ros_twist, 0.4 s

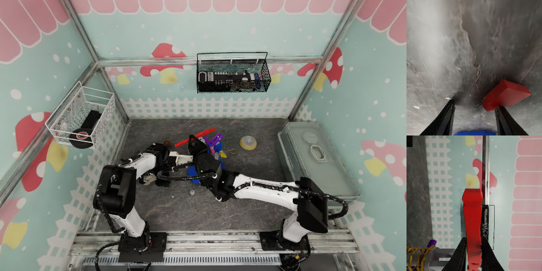R 313 87 326, 95 32 0, 0 0 100, 17. L 281 237 14, 3 -14 -99, 97 22 0, 50. Camera -115 47 883, 63 -1 -78, -1 -100 0

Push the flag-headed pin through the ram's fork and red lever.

right_twist: {linear: {x: 0.000, y: 0.000, z: 0.000}, angular: {x: 0.00, y: 0.00, z: 0.00}}
right_gripper: {position: 0.004}
left_twist: {linear: {x: 0.010, y: 0.033, z: 0.053}, angular: {x: -0.14, y: 0.12, z: -0.07}}
left_gripper: {position: 0.055}
